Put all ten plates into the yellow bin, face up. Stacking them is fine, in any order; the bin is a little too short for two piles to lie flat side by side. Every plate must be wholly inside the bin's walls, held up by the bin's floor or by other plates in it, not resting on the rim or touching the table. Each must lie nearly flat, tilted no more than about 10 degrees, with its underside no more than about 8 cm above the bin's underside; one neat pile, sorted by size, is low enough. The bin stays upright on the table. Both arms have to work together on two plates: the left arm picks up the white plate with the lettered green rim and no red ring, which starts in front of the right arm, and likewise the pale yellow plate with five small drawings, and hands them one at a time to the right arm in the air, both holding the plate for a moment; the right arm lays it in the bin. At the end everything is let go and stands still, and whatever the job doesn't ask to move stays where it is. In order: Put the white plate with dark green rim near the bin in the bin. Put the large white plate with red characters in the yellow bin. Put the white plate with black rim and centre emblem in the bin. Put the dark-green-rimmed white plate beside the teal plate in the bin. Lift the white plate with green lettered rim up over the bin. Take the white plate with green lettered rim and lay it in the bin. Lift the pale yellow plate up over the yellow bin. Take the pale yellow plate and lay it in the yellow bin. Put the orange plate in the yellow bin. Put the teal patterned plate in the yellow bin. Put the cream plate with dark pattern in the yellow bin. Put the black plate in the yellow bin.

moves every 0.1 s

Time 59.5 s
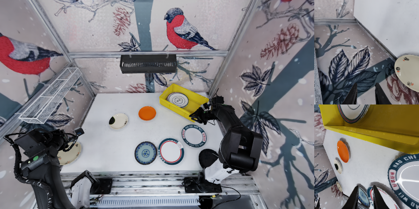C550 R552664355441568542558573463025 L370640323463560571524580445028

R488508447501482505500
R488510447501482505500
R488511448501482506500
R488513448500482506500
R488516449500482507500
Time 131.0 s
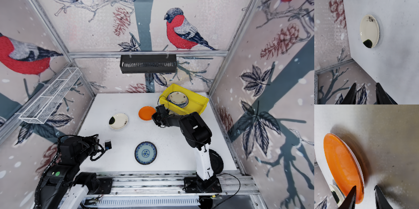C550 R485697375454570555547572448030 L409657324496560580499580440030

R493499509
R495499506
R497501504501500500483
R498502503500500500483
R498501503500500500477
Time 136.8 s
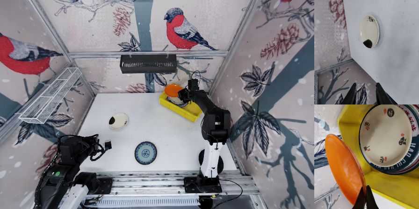C550 R536663407467566568534575443004 L409657324496560580499580440030

R533516512495498499497
R527526509493497499497
R521533504493497499497
R511531499493496499497
R504531496493496500497
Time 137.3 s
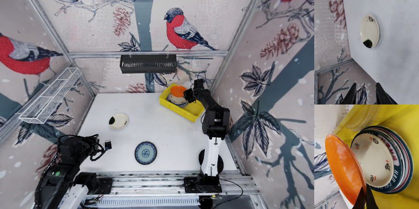C550 R548671413470569565535572440004 L409657324496560580499580440030

R500525496495496500497
R499522497496496500497
R500520497497497500497
R500516498497498500497
R500515498498498501497
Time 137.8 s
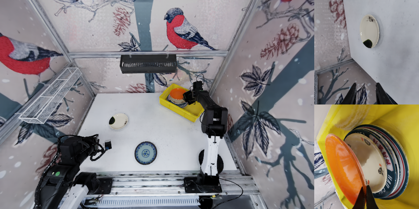C550 R548676412469572563536570438004 L409657324496560580499580440030

R500516497
R500517497
R499520496497498501497
R499524494496498501497
R499524493496498501497
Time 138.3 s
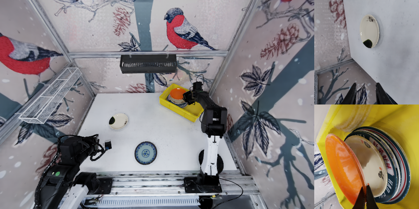C550 R548678414469571564536571439004 L409657324496560580499580440030

R499521493496498501497
R499516493496498501497
R499514494497498501497
R499513494497498501497
R499513493497498501497
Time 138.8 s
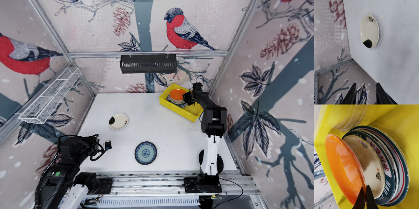C550 R548680413469571563537570439004 L409657324496560580499580440030

R499513493497498501497
R499510495497499500497
R499505498
hold
R499498499
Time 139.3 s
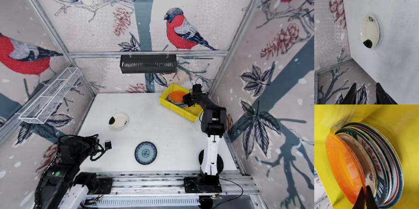C550 R548683412468573561537569438004 L409657324496560580499580440030

R499498499
R499498499
R499498499
R499498499
R500497500
R500497500
R500497501
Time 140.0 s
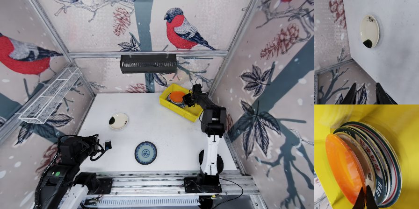C550 R548683411468573560537568437004 L409657324496560580499580440030

R500497501
R501497501
R501497501
R501497501
R500497501
R500497501
R500497501
R501497501
R501497501501500500514
R501497501501500500513
R500497501501500500510
R500497501
R500497501
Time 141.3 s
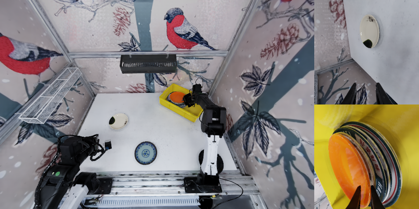C550 R548683411468573560537568437016 L409657324496560580499580440030

R500497501
R500498501498500498500
R500498501495500496500
R501497499495500497500
R503505495494500497500
R503517487492500498500
